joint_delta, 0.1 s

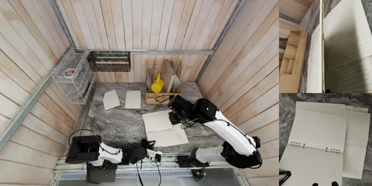R joints 54 76 98 -92 17 35, 184 -138 296, 41 11 -91, 27 -96 1, 17. L joints -88 83 18 42 -31 50, 101 -40 101, 55 -77 -32, -56 -5 -83, 2. Camera -113 68 884, 63 -2 -77, -2 -100 1

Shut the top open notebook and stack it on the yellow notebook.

R500500500500500500499 L494466513420476501498
